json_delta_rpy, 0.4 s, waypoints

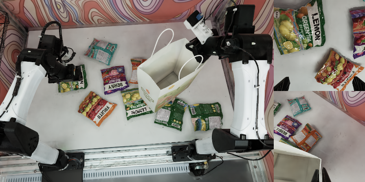R 369 -252 341, 51 43 -74, 64 -76 0, 4. L 351 232 161, 11 -9 -99, -2 -100 9, 89. Camera 31 -43 890, 31 -2 -95, -7 -100 0

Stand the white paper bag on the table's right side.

{"right": {"position": {"x": 5.8, "y": -98.9, "z": 4.9}, "rotation": {"roll": -1.4, "pitch": -2.9, "yaw": -20.4}, "grip": 0.02}, "left": {"position": {"x": 55.2, "y": 45.0, "z": -69.6}, "rotation": {"roll": 5.1, "pitch": 7.4, "yaw": 6.4}, "grip": 0.97}}
